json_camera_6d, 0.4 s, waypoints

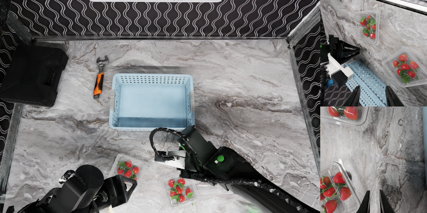R 63 185 688, -37 26 89, 11 -94 32, 15. L -89 219 563, 57 5 82, -75 45 49, 38. Camera 772, 2 -32 -95
{"right": {"position": [0.063, 0.185, 0.688], "rotation": [-0.921, -0.219, -0.323, 0.112, -0.941, 0.318], "gripper": 0.015}, "left": {"position": [-0.089, 0.219, 0.563], "rotation": [0.345, 0.893, -0.291, -0.745, 0.449, 0.493], "gripper": 0.038}}

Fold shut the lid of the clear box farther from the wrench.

{"right": {"position": [0.068, 0.211, 0.718], "rotation": [-0.932, -0.184, -0.311, 0.079, -0.943, 0.323], "gripper": 0.000}, "left": {"position": [-0.090, 0.219, 0.563], "rotation": [0.345, 0.893, -0.291, -0.746, 0.449, 0.493], "gripper": 0.038}}
